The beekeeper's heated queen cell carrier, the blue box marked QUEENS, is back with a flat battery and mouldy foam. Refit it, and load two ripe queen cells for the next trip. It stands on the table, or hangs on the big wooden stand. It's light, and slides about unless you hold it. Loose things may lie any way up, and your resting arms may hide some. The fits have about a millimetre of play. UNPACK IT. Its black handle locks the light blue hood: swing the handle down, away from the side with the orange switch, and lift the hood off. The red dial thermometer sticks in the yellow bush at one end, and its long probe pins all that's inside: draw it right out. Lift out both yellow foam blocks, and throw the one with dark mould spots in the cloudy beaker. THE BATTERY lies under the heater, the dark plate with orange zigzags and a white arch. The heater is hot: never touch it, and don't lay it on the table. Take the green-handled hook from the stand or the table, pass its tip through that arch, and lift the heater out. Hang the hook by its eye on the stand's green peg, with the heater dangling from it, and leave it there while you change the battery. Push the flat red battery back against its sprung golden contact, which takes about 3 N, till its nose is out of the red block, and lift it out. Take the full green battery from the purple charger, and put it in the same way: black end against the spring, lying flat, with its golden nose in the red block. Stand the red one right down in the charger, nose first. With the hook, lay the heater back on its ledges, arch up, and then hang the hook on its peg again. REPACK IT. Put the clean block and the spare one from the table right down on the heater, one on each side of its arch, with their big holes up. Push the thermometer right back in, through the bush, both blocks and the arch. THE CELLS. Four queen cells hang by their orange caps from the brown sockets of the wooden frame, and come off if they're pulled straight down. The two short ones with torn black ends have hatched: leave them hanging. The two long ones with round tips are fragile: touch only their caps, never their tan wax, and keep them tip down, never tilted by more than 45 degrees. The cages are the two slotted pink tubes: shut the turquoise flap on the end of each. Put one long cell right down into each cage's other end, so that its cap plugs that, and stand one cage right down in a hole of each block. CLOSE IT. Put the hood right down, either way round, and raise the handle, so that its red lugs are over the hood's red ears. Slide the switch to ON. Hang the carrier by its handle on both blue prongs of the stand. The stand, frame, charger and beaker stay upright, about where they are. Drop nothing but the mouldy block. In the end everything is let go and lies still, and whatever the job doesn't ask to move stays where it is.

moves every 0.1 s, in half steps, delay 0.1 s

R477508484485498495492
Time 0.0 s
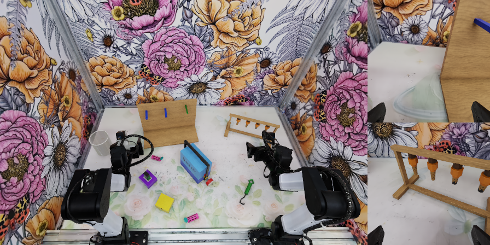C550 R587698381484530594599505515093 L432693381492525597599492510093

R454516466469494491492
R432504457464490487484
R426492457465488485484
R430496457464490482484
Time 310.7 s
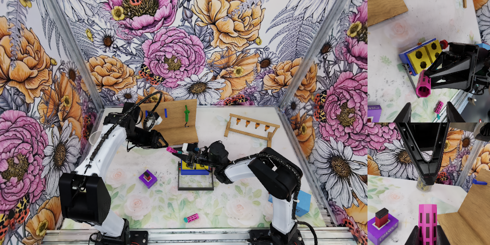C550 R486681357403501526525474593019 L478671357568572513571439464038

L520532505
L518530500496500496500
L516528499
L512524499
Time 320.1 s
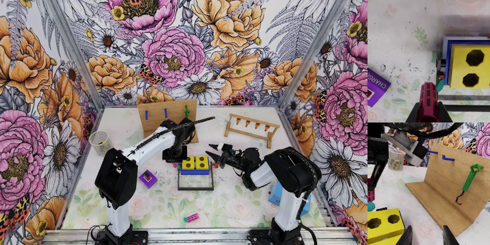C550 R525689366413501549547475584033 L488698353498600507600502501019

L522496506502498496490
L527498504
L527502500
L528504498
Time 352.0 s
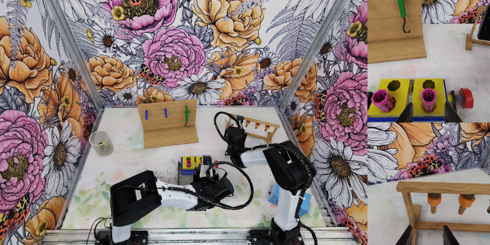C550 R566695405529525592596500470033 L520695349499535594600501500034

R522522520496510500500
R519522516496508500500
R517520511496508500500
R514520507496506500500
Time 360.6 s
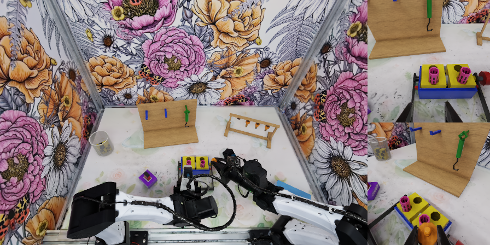C550 R529684348433528569572500570020 L501689334499535594600501501034

R499502488
R499502488
R499502488
R500500491
R500496496
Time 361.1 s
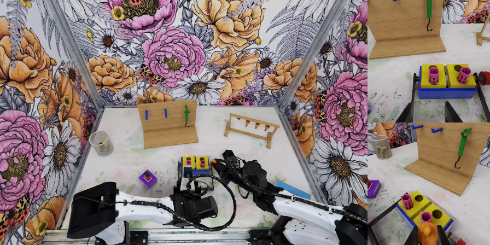C550 R529685346433529568571500570020 L501689334499535594600501501034

R500492500
R500494500
hold
hold
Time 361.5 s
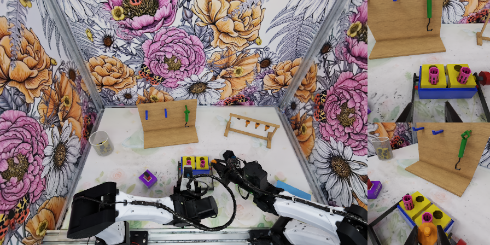C550 R529684346432528568571500571020 L501689334499535594600501501034

hold
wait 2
R486496515502500501490
R470492530
R457488541
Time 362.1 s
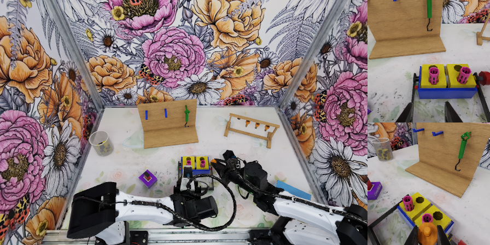C550 R528685346432528568571500571020 L501689334499535594600501501034

R449472549506500505490
R452466548509500509490
R458472544509502509490
R474500530504502504490
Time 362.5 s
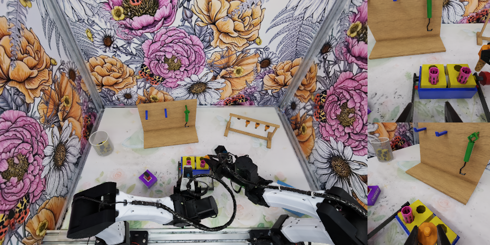C550 R521685352431528567569500572020 L501689334499535594600501501034

R487522518500502500490
R494520513
R497512510
R501504507
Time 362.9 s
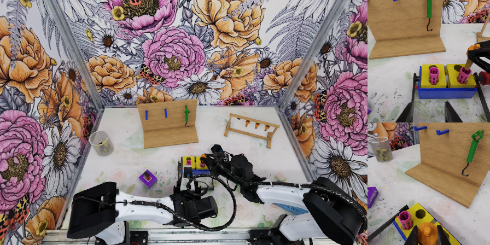C550 R519687354431528567569500572020 L501689334499535594600501501034

R502504505
R502506505
R502508505
R502508505
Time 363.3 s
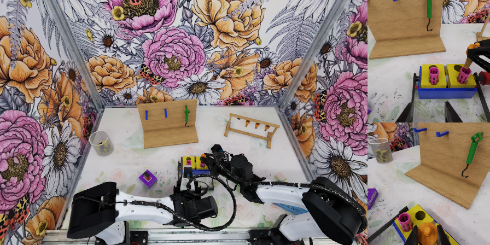C550 R519687354431527567569499572020 L501689334499535594600501501034

R500504504501502503490
R500502504
R501506503
R502512501
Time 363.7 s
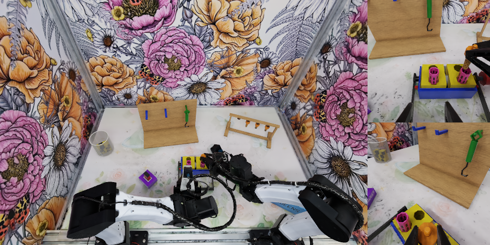C550 R519688355431527567570500572020 L501689334499535594600501501034

R502516501502502501490
R502516501
R500516500
R500516500
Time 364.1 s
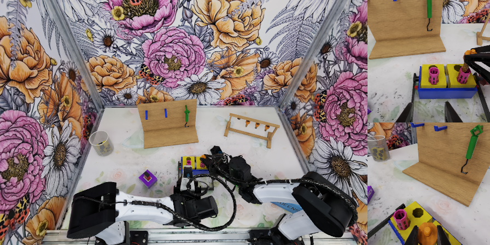C550 R519691355432527568570499571020 L501689334499535594600501501034

R498518499503498504490
R499520497
R499510497
R499504497
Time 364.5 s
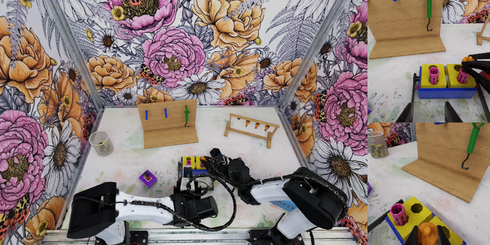C550 R519695355432527568571499571020 L501689334499535594600501501034

R498504499501498503490
R499514497
R500520496496498498490
R502518496
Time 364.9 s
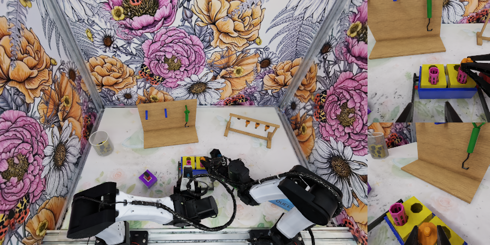C550 R519696355432526568571499571020 L501689334499535594600501501034

R502510496
R500506496
R500506496
R500506496
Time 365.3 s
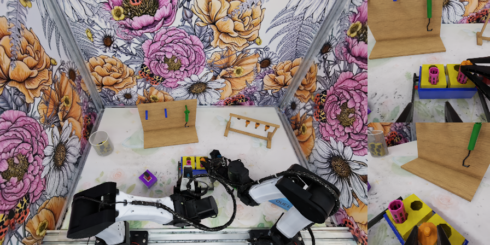C550 R519697355432526568571499571020 L501689334499535594600501501034

R502506496
R502506496
R499504497
R499504497
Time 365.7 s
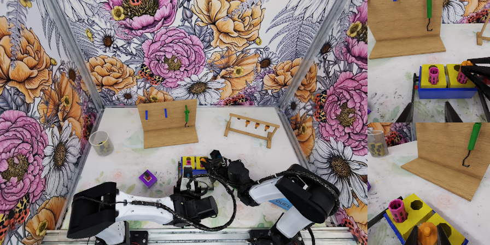C550 R519697355432526568570499571020 L501689334499535594600501501034

R499504497
R500504500
R500504500
hold
R500504500
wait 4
R500504500498500499517
R500504500498500499517
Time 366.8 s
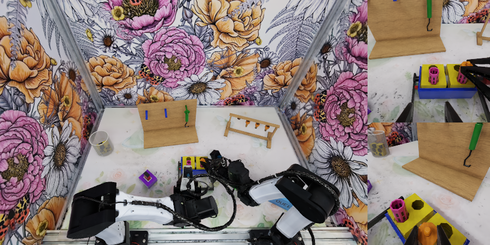C550 R519698355431526568570500571022 L501689334499535594600501501034

R500502500498502499513
R500496500
R499492502
R501490503
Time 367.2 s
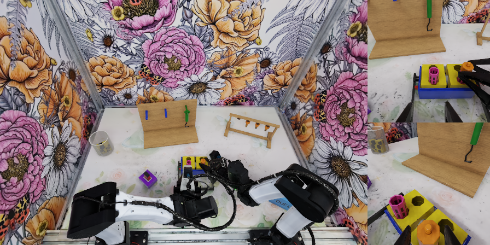C550 R519699355431528567570500571035 L501689334499535594600501501034

R501490503
R499490502
R512490493501502498500
R526492484
R532490476499502497500
R531496473
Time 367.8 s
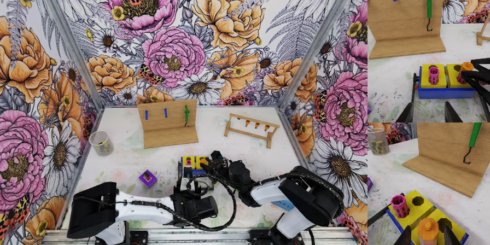C550 R521698353432528567570500571035 L501689334499535594600501501034

R526500479496500496500
R528494478499500497500
R529488477501500498500
R521492479
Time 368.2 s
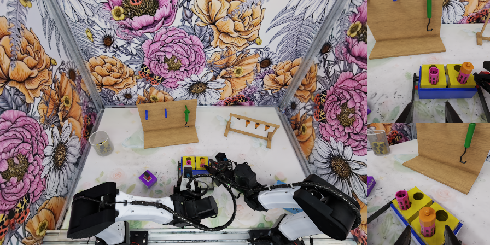C550 R525695350432527568571500571035 L501689334499535594600501501034

R512498488
R507510495
R504514496
R504510496
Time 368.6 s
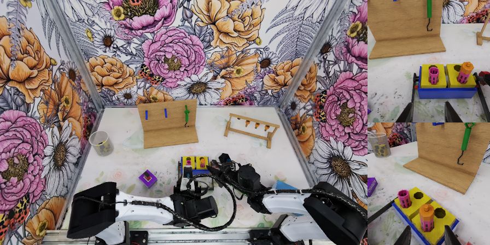C550 R526693348432526569571500570035 L501689334499535594600501501034

R504508496
R504506497
hold
hold
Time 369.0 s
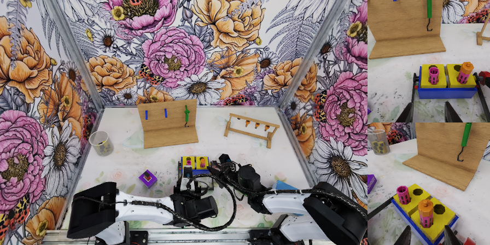C550 R527695348433528568571500570035 L501689334499535594600501501034

hold
hold
hold
hold
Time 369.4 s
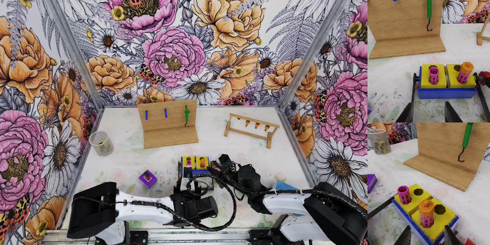C550 R527694348432528568571500571035 L501689334499535594600501501034

hold
R521498521501516503500
R543496544503530504500
R561498561501542503500
R571498573501548503500
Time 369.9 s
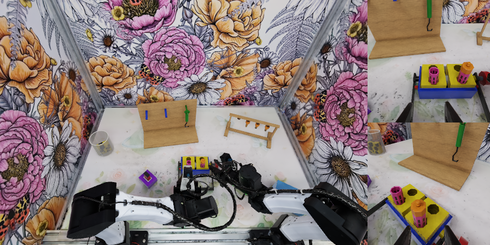C550 R530694351437528572575499566035 L501689334499535594600501501034

R558502562500542504500
R558498564502542505500
R559490569504544506500
R552484566505540507500
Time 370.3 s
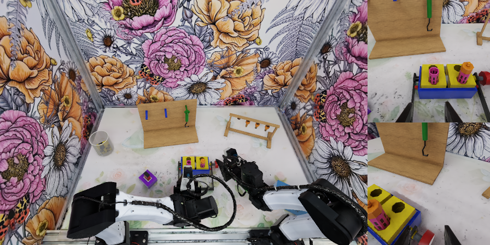C550 R540697359453530583587498550035 L501689334499535594600501501034

R555482569505542507500
R559486569505544507500
R554488562504540506500
R559490565504544506500
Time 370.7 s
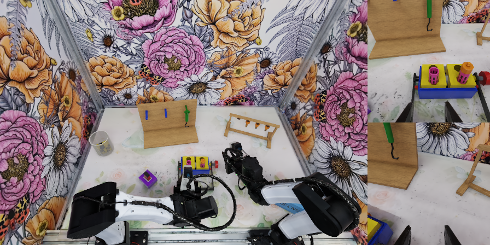C550 R549697368470530591595497533035 L501689334499535594600501501034

R562490569504546506500
R557494561504542506500
R561496561504544506500
R566500561502546505500
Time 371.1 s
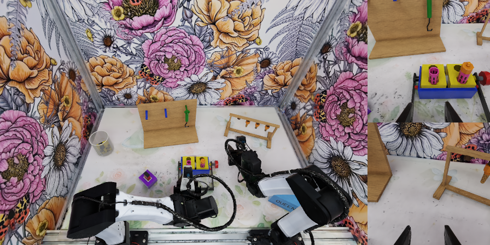C550 R558697377487529595599497514035 L501689334499535594600501501034

R558498558502542505500
R562498560503544504500
R567506560501546503500
R559510552499540502500
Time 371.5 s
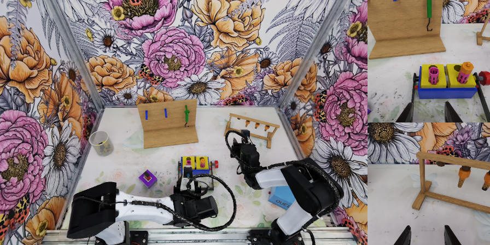C550 R566696386505528596600498495035 L501689334499535594600501501034

R558510551499538502500
R548508548499534502500
R544508551501530503500
R533508536498524504500
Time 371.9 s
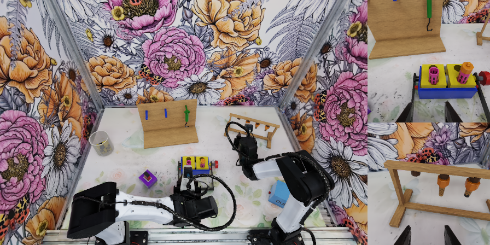C550 R574696394521527594598498479035 L501689334499535594600501501034

R528510529498520504500
R523508527499516502500
R520508528501514503500
R519510525501512503500
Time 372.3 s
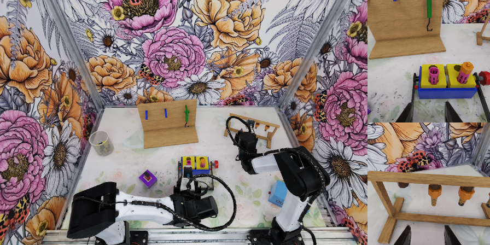C550 R578696399527527592596498472035 L501689334499535594600501501034

R515508523501510503500
R514506522501510503500
R514506522501510503500
R514506522501510503500
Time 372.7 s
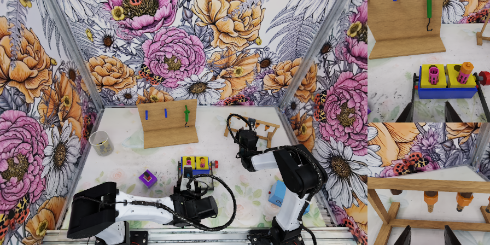C550 R580696402529527592595499470035 L501689334499535594600501501034

R512508517499510502500
R508510511499508502500
R505510507499508502500
R505512507499506502500
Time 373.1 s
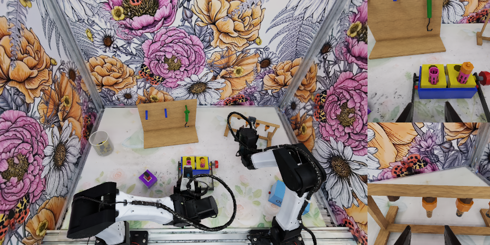C550 R580696403531526591595499469035 L501689334499535594600501501034

R505512507499506502500
R505510507499506502500
R504508504501506503500
R504502502
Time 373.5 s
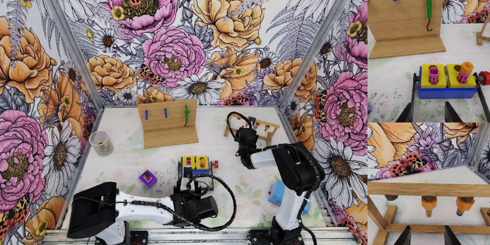C550 R581697404532527591594499467035 L501689334499535594600501501034

hold
hold
hold
hold
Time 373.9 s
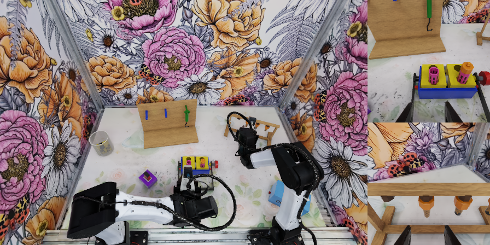C550 R581697404533527590594500465035 L501689334499535594600501501034

hold
R502500519500498500500 L484502510489506508500
R505500536498496499500 L465502521476510517500
R510498543 L446492533470510516500
R511500537498496499500 L431482540469508514500
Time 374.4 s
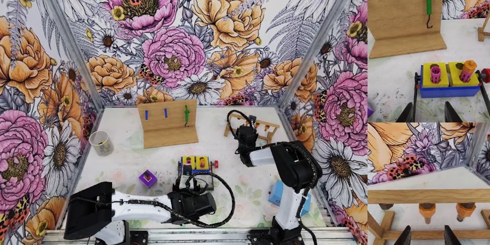C550 R582696407534526590593501464035 L499688336499540592600503499034

R506504525 L440490531473510514500
R498508513495496497500 L442494527472510515500
R495510506495494497500 L441494529471510514500
R495510502495494497500 L444490528473508514500
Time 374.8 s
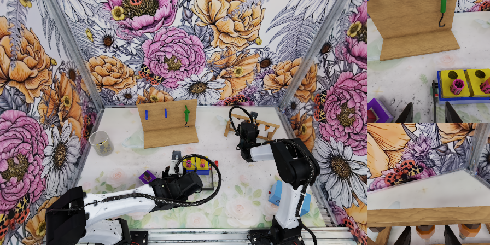C550 R584696411535525590593502463035 L489685343497551586600506500034

R493508501495494497500 L448474532477506506500
R496508500496496496500 L454464535481506502500
R496506500496496496500 L452462539482502500500
R496506507496496496500 L451458541487500500500
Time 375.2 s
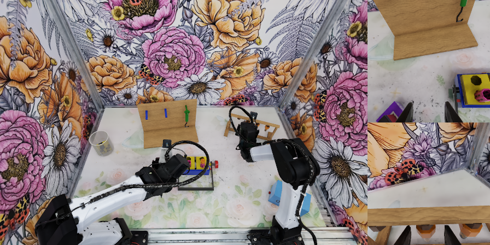C550 R584696411535526590593501464035 L478682350493560580600509502034

R498506513496496498500 L453454541490498497500
R501504512 L468466529493500496500
R505502512 L487480513
R507500512 L502492501496506500500
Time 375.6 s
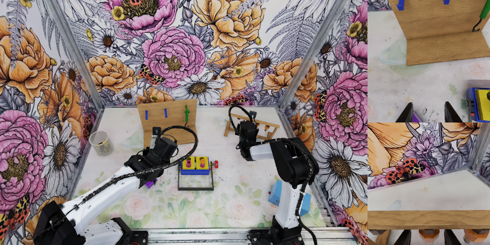C550 R584697413533527590594500465035 L470676356489564576599508507034

R505500512 L505494498
R502502505 L506492501
L505490503
L505490503
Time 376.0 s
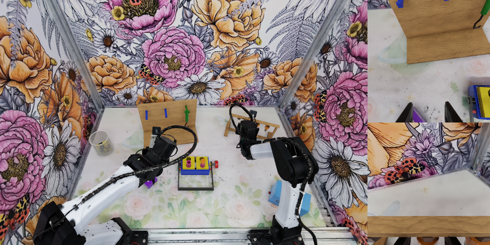C550 R585697414533527590594500466035 L470676356490565575599509505034

R499498502501500498492 L505490503
R501498503501500498492 L504494502
R499498502501500498484
R500496500502500501484
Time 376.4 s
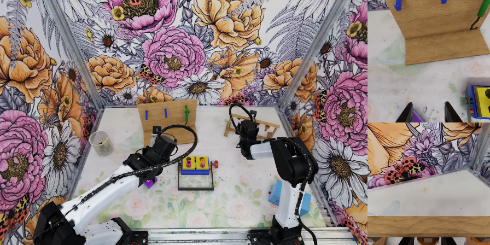C550 R585697414533528590594499466026 L470675356491565575600509504034

R500496500502500501485
R500496500502500501487
R500496500502500501492
R500496500502500501492
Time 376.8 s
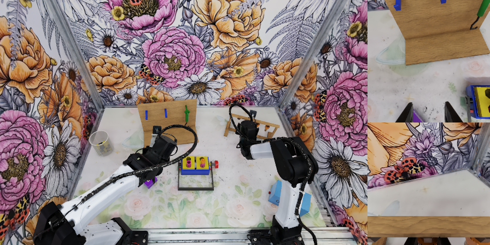C550 R585697414533528590594499466020 L470675356491565575600509504034

R496500498504500502492
R493504496
R494512495
R496518494
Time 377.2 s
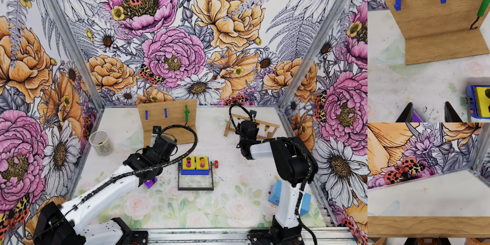C550 R585697415533527590594500466020 L470675356491565575600509504034

R499530493
R498540490498500499490
R498540490
R499538488492498498490
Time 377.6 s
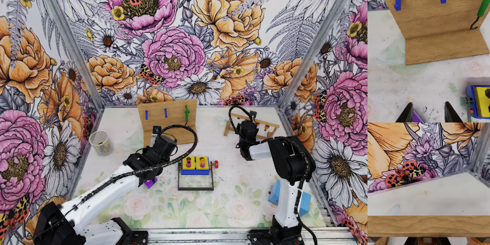C550 R585698415533524591594501465020 L470675356491565575600509504034

R494526472494500499490
R490512457497502501490
R484514441496502500490
R482506437496504500490
